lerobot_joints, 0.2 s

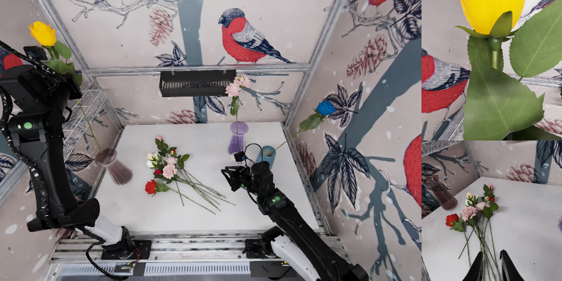R joints 25 45 33 -8 -19 8, 251 -124 229, 65 68 -33, 63 -73 -26, 23. L joints 11 94 139 -47 -7 5, 396 401 585, 95 32 -4, 32 -94 -9, 0. Camera -120 -74 871, 64 1 -77, -1 -100 -2
{"right_j1.pos": 24.7, "right_j2.pos": 45.0, "right_j3.pos": 32.9, "right_j4.pos": -8.0, "right_j5.pos": -19.4, "right_j6.pos": 8.5, "right_grip.pos": 25, "left_j1.pos": 11.4, "left_j2.pos": 93.7, "left_j3.pos": 139.0, "left_j4.pos": -47.2, "left_j5.pos": -7.4, "left_j6.pos": 4.8, "left_grip.pos": 0}

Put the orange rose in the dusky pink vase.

{"right_j1.pos": 24.7, "right_j2.pos": 45.0, "right_j3.pos": 32.9, "right_j4.pos": -8.0, "right_j5.pos": -19.4, "right_j6.pos": 8.5, "right_grip.pos": 26, "left_j1.pos": 10.9, "left_j2.pos": 84.1, "left_j3.pos": 118.9, "left_j4.pos": -32.5, "left_j5.pos": -7.9, "left_j6.pos": 3.9, "left_grip.pos": 0}
